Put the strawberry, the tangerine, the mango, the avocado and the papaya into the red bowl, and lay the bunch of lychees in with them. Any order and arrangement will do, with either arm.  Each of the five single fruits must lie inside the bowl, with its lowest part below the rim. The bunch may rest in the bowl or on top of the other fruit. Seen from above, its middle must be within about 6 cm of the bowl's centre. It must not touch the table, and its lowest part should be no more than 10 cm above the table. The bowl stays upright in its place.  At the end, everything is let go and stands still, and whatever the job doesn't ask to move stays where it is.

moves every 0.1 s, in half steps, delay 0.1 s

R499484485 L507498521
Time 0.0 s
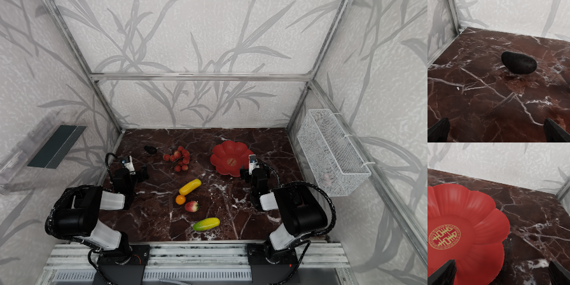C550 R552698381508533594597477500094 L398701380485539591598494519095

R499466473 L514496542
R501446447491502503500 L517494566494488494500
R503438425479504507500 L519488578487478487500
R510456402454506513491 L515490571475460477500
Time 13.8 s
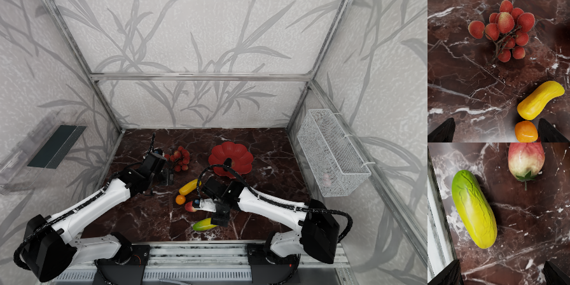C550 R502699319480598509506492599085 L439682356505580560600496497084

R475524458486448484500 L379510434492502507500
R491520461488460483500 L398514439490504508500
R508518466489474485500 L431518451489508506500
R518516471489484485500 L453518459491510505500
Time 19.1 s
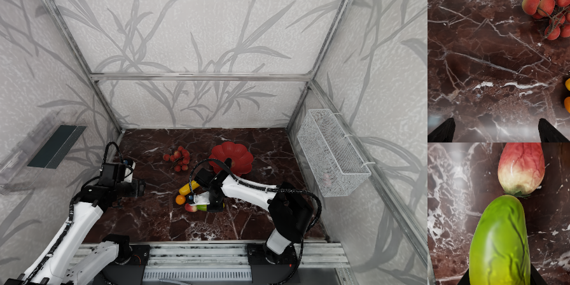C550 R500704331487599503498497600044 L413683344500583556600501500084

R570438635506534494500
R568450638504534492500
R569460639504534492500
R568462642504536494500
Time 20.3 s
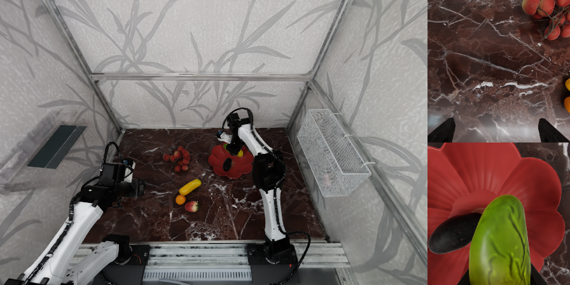C550 R530700404500598519559485579044 L413683344500583556600501500084

R521554539506518498500
R511536534509512501500
R507524527511508501500
R507522521509506501500
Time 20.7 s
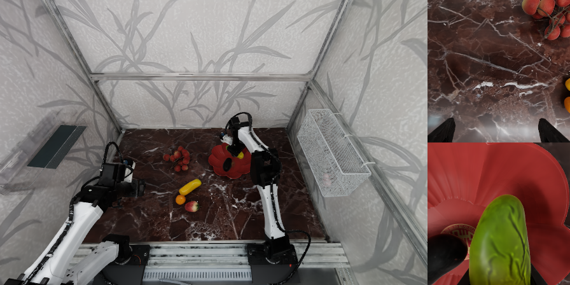C550 R532711409502598517565485574044 L413683344500583556600501500084

R508516516506504500500
R507506515504504501500
R507496515504504501500
R508492512
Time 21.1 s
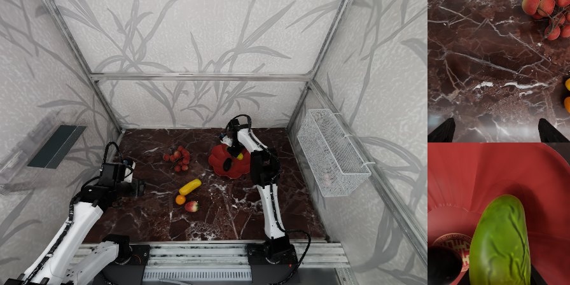C550 R532714409502598518566485574044 L413683344500583556600501500084

R508490512504502501514
R508488512504502501513
R506490511504502501508
R503490509
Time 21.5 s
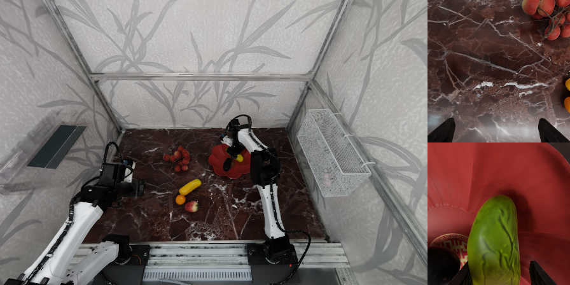C550 R533714410502598518567485573056 L413683344500583556600501500084

R500492506
R499494504
R501496504
hold
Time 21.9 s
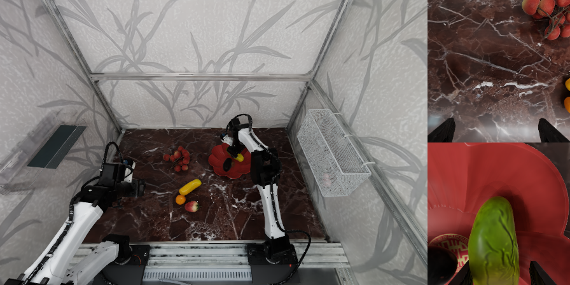C550 R533714411502598520567484573056 L413683344500583556600501500084

hold
hold
R499472498
R501448496
R493426485500498500500
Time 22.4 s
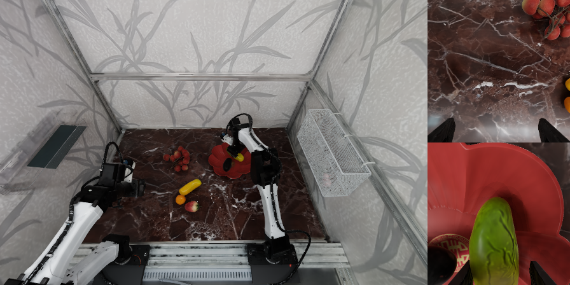C550 R533712411502598521567483572056 L413683344500583556600501500084

R490420470497494499500
R469422445494478496528
R449416428494464496528
R415418408496442495514
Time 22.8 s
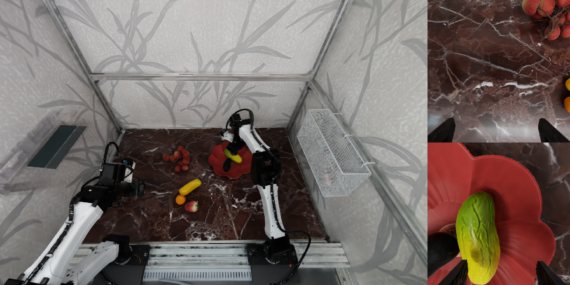C550 R532704410503598521565483574076 L413683344500583556600501500084

R392432388496428493500
R381460375493420492500
R380480377493416492500
R382494383493416492500
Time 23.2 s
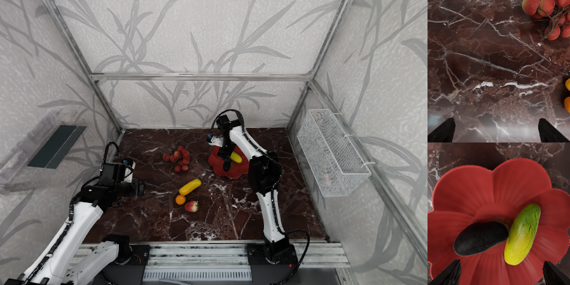C550 R516696395500598520537482591083 L413683344500583556600501500084

R382498390496416493500
R382500391496416495500
R382500390496416495500
R387500392495418497500
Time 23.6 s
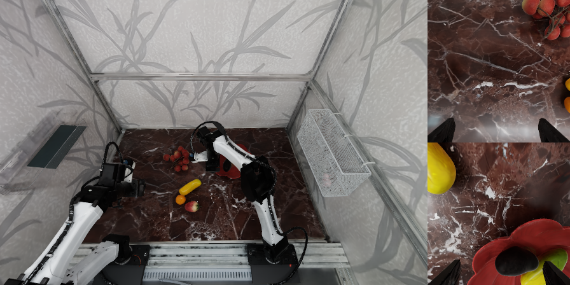C550 R496699379499599516495484599083 L413683344500583556600501500084

R394504394495420497500
R411508403494430496500
R426514415492438494500
R446516433492452494500
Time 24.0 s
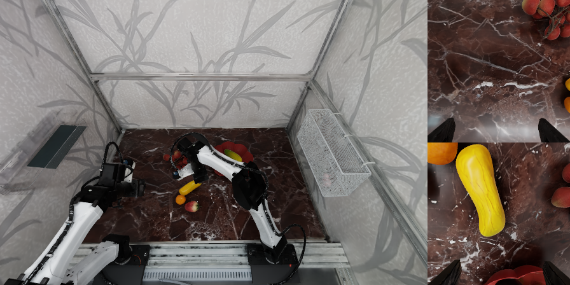C550 R479699365494599515459484590083 L413683344500583556600501500084

R460518448492462494500
R481516460492474494500
R493512471492484494500
R501508477492490496500
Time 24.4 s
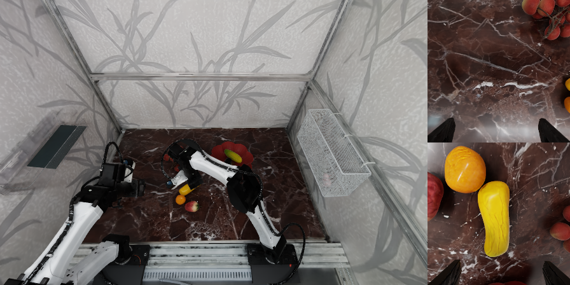C550 R472700360493599514445485582083 L413683344500583556600501500084

R501508479491492497500
R503510478490492495500
R503508478490492495500
R504508480492494496500
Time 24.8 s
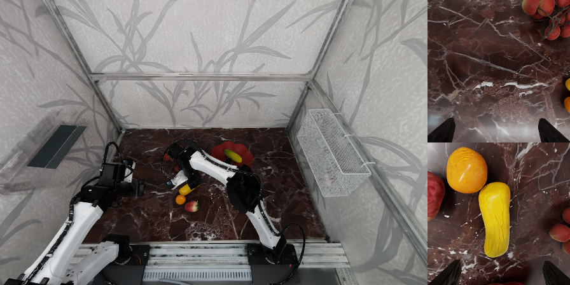C550 R472700359493599513443486581083 L413683344500583556600501500084

R503506482495496497500
R500504487
R503504491
R505504496
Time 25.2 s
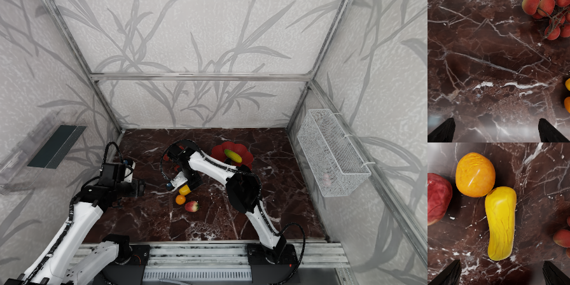C550 R472701357494599510441488580083 L413683344500583556600501500084

R506502498
hold
hold
R501496502
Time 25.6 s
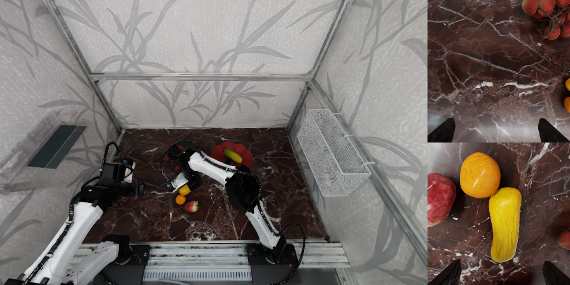C550 R472702357495599509441490580083 L413683344500583556600501500084

R499496503
R499496503
R499496503
R499496503
R499496503
R499496503
R499496503
R499496503
R499496503
R499496503
R496520506
R492544509
R491568511
R488580515500502500500
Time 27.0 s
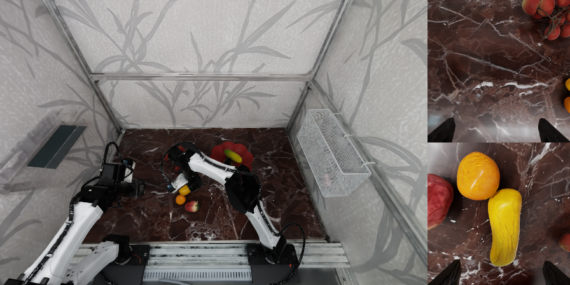C550 R472704357494599510441489580083 L413683344500583556600501500084

R486580515
R489578512
R492566509
R494554508
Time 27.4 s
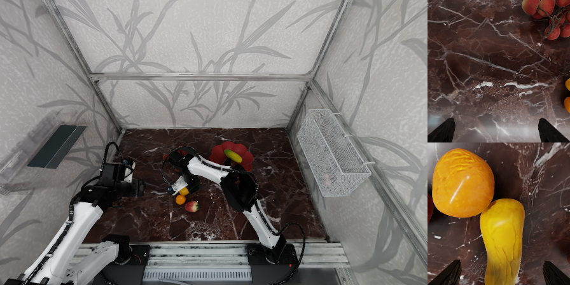C550 R470713358494599510441488580083 L413683344500583556600501500084

R496542506
R501536502
R504532501
R506530498496502495500
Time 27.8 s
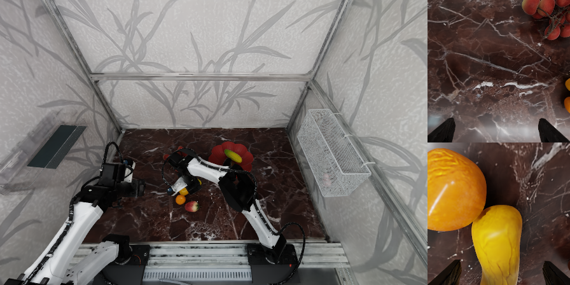C550 R469715359492599511441486580083 L413683344500583556600501500084

R506528498496502495500
R506528498496502495500
R506526498496502495500
R504516499
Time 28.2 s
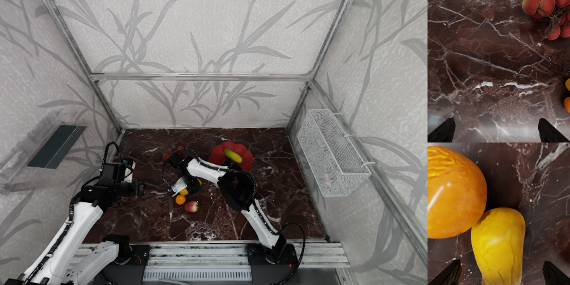C550 R469718359493599510441488580083 L413683344500583556600501500084

R503506501
hold
hold
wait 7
R500498500500498500460
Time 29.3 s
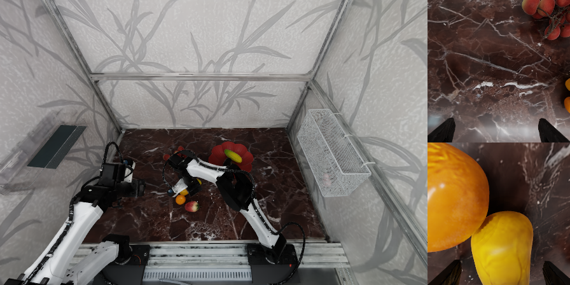C550 R470719359495599509442489581083 L413683344500583556600501500084

R500498500500498500460
R500500500500498500462
R500500500500500500482
R500500500500500500490
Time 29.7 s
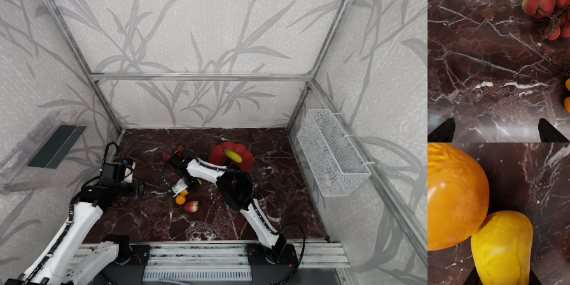C550 R470719359495599509442489581035 L413683344500583556600501500084

R500500500500500500492
R500500500500498500492
R508478512500500500495
R516456522500500500506
R535426541
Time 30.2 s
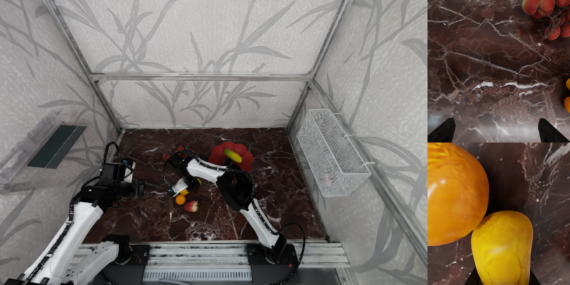C550 R470718360495599509442489581035 L413683344500583556600501500084

R552408550503500501500
R587400553
R610394552503500501500
R630396550
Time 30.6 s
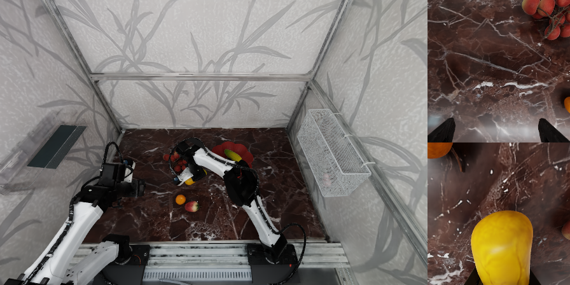C550 R479709370496599510445489583035 L413683344500583556600501500084

R638404549504498507500
R645438538504496507500
R650470528502494506500
R643500520501492504500
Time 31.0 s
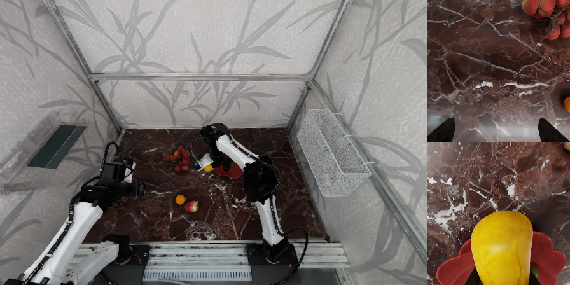C550 R505697380496599512450488586035 L413683344500583556600501500084

R631512526506490506500
R603524525509490510500
R581530524511490509500
R544528519511488509500
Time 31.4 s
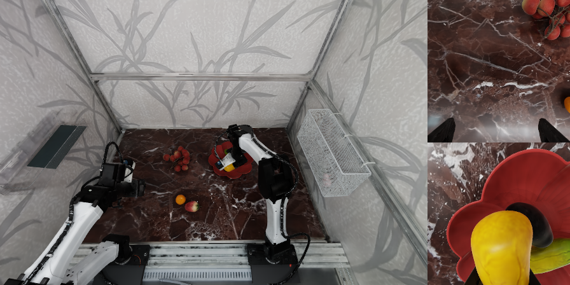C550 R530703383497600509452491587035 L413683344500583556600501500084

R518524517513488508500
R498518513511488509500
R492520509509492508500
R489508506509494508500
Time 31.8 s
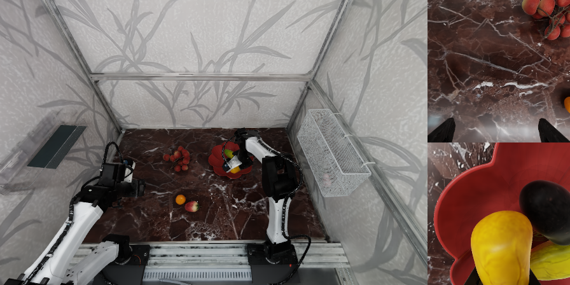C550 R536709385495599511449488585035 L413683344500583556600501500084

R491504503506496506500
R492498501504496505500
R492494501504496505500
R493494498504498505514
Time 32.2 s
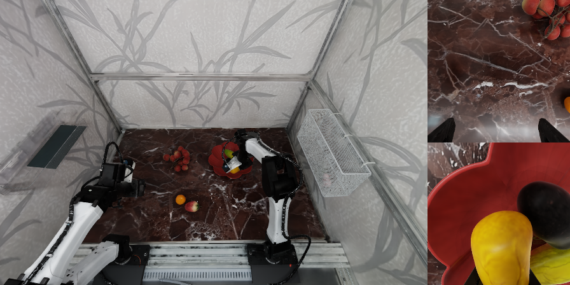C550 R535711386494599512448486585035 L413683344500583556600501500084

R493494498502498506513
R495494497501498504508
R496490499
R497490499
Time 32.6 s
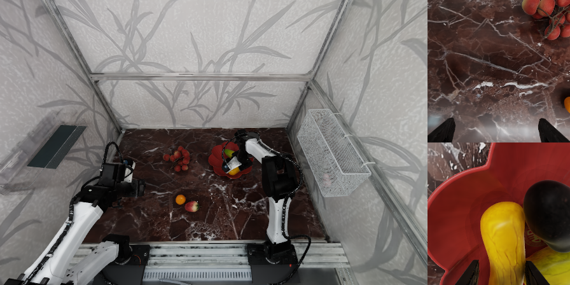C550 R535711386493599512448486584047 L413683344500583556600501500084

R499490498
R499492498
hold
hold
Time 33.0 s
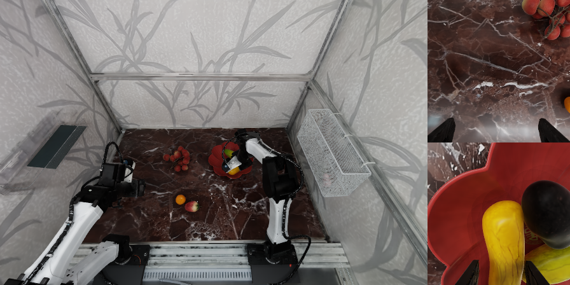C550 R534710386492599514448484584047 L413683344500583556600501500084

hold
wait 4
R501478497
R503452495
R494430489
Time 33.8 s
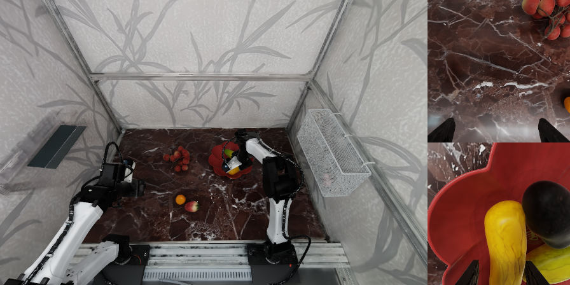C550 R535709385492599513448485584047 L413683344500583556600501500084

R487416485503502501500
R460424461501512502500
R437442437495522504500
R405466409489534504540
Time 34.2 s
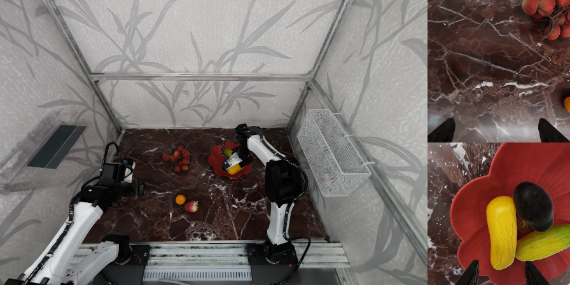C550 R532698382491599514449483585047 L413683344500583556600501500084

R393486392485546505540
R389504387482554504523
R390510389484560503500
R390514395484564503500
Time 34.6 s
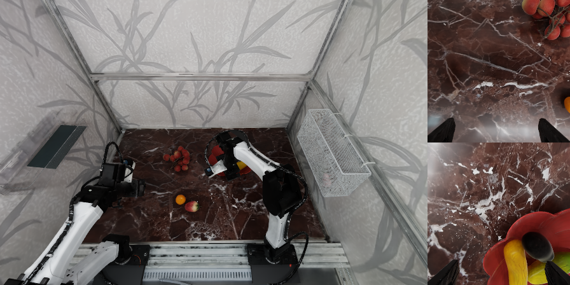C550 R513695365490599509462488592088 L413683344500583556600501500084

R390516397487566504500
R390518403489568506500
R391520405489566506500
R399516424492562507500
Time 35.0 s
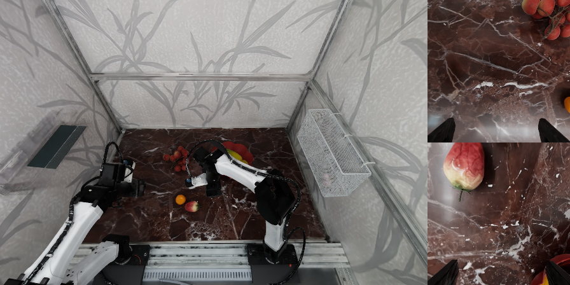C550 R494698346491600503485495599089 L413683344500583556600501500084

R409520435492556507500
R429522458493548504500
R441522473495538504500
R457514491497528503500
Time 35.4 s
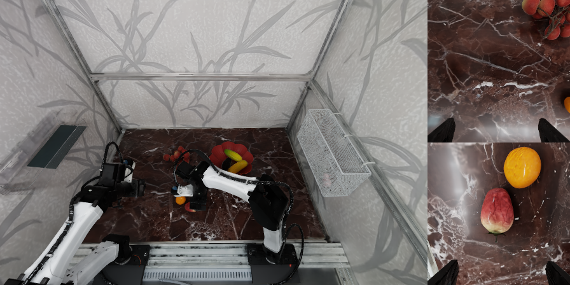C550 R482700333490599502506499600089 L413683344500583556600501500084

R468508504499518504500
R475506508501512504500
R479508507501506504500
R479508507
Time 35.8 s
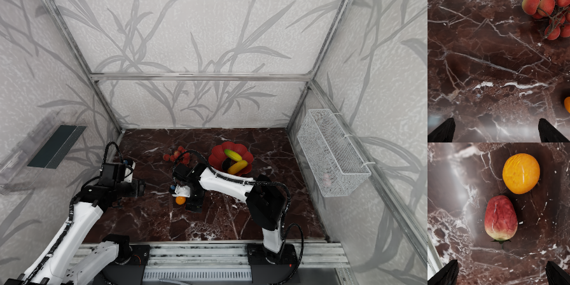C550 R480700332489599502515500599089 L413683344500583556600501500084

R481508506
R483506506
R489504504
R492500503
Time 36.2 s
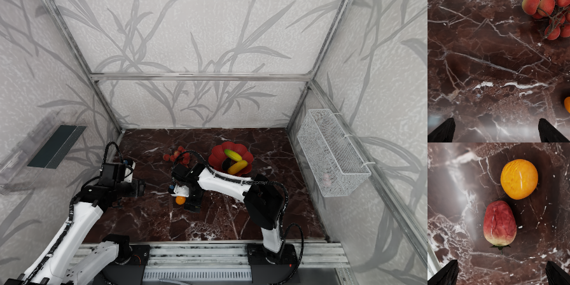C550 R478701333489599502516500599089 L413683344500583556600501500084

hold
hold
hold
hold
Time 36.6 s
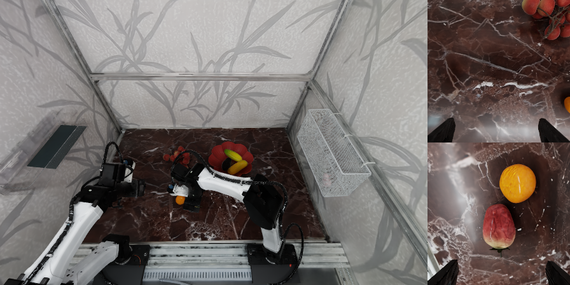C550 R477701333488599503516499599089 L413683344500583556600501500084

hold
R496524499500496500500
R491546499500490500500
R489570497499486498500
R492584494497484497500
R494574494499488498500
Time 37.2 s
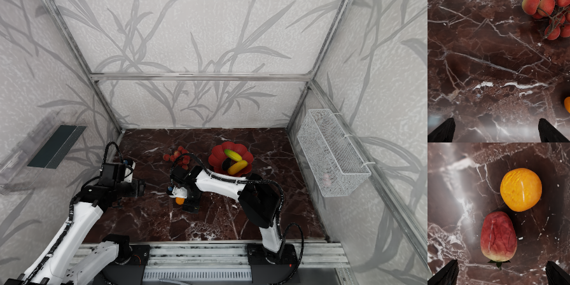C550 R476708333488599502514499599089 L413683344500583556600501500084

R492560496501492502500
R493542498501494504500
R496536499
R499526498
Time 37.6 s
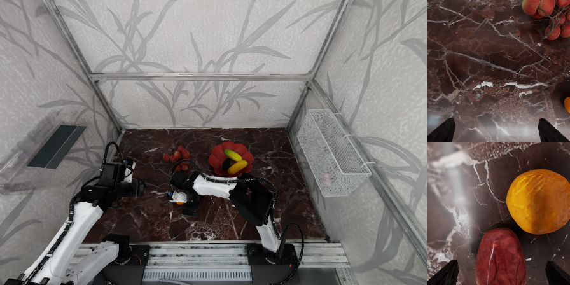C550 R474716333488599502511499599089 L413683344500583556600501500084

R505518496
R507512496
R508510493
R510510492
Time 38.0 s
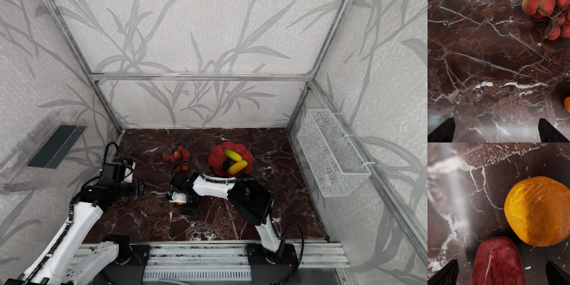C550 R473718334487599503511499599089 L413683344500583556600501500084

R512510492
R510508492
R505504496
hold
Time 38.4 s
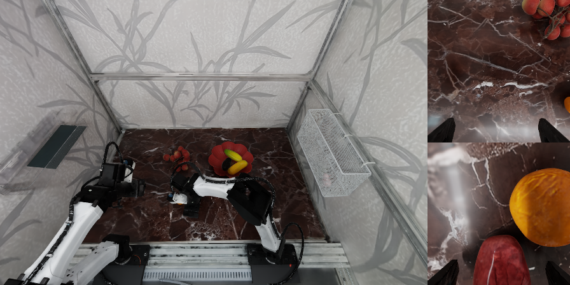C550 R474719333488599501509500600089 L413683344500583556600501500084

hold
hold
R500500500500500500460
R500500500500500500460
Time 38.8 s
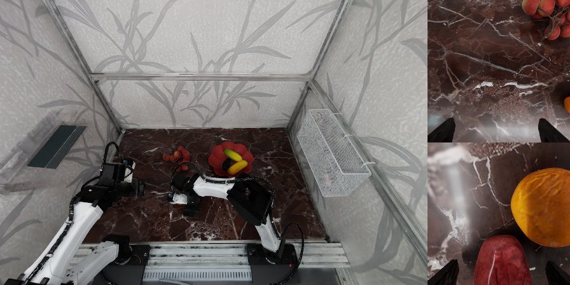C550 R474719332488599501509500600079 L413683344500583556600501500084

R500500500500500500468
R500500500500500500488
R500500500500500500489
R500500500500500500490
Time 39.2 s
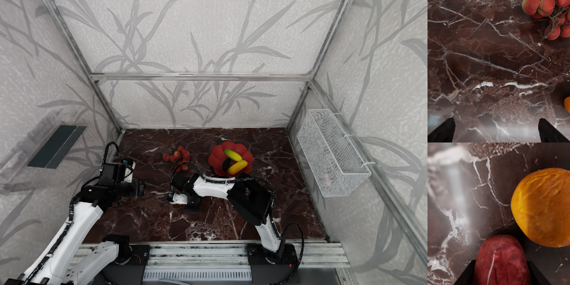C550 R474719332488599501509500600048 L413683344500583556600501500084

R500500500500500500490
R506478504500500500506
R509454510
R522424535502498499500
R530396560506498500500
R548386600511496503500
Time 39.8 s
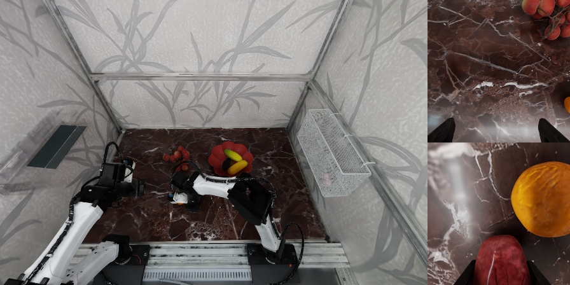C550 R476716334490599500508501600049 L413683344500583556600501500084

R565390620513494502500
R579410630513490500500
R584428632511488496500
R582448635511484494500
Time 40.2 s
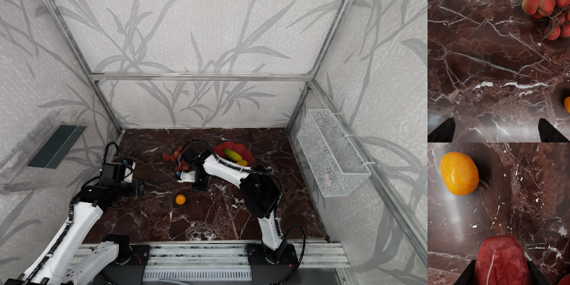C550 R484701355486599506509495599049 L413683344500583556600501500084

R580470636510484492500
R582494633508482491500
R582500633508484491500
R577510631508484493500
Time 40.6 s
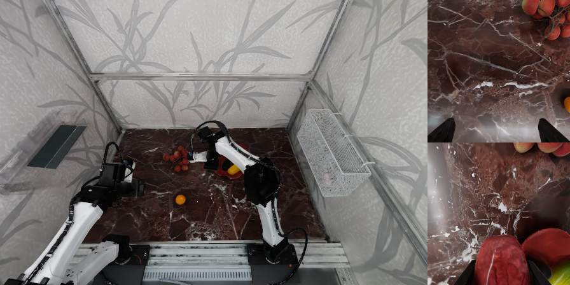C550 R496696379486598512505489599049 L413683344500583556600501500084

R571518626509484495500
R558536599505486496500
R547548577503486495500
R529548543499490498500
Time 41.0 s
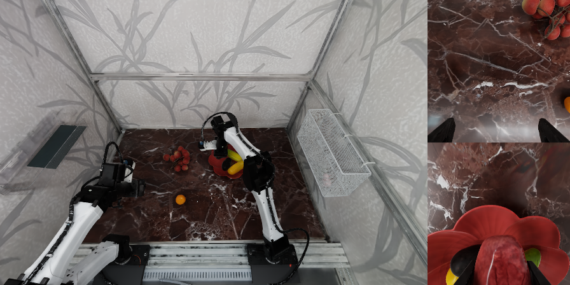C550 R507701400487598516501484599049 L413683344500583556600501500084

R515542527500492500500
R505530515
R500528513
R503524509
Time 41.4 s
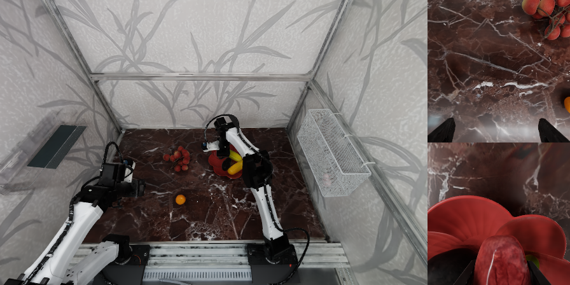C550 R510708404487598515497484599049 L413683344500583556600501500084

R504518507
R504510507
R506506504
R506504504500502500514
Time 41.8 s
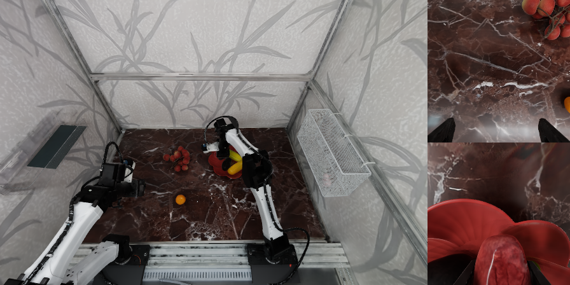C550 R509710405487598516496484599049 L413683344500583556600501500084

R506504504500502500512
R505504503499502498508
R504504501
R503502501
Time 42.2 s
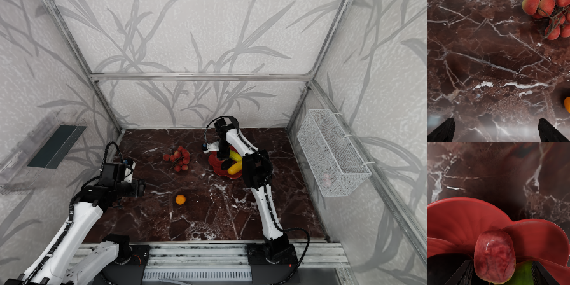C550 R510710405487598516496484599060 L413683344500583556600501500084

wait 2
R503496501
R501496502
R501496502
R503496501
